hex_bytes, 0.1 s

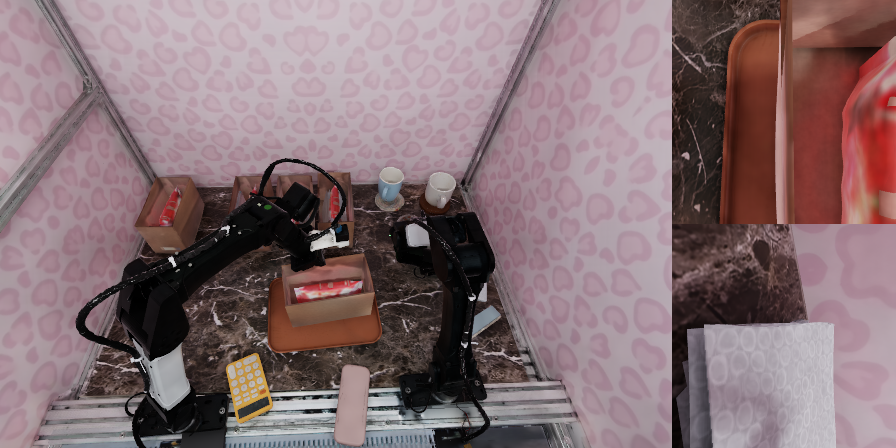R 362 839 494, 89 45 7, 46 -87 -17, 53. L -32 700 418, 47 88 6, 15 -2 -99, 3. Camera 881, 1 79 61, 100 -1 0

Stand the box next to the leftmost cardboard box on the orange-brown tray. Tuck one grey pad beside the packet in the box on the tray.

8108207EC80880980FDBB7CD7F3859800800800F93
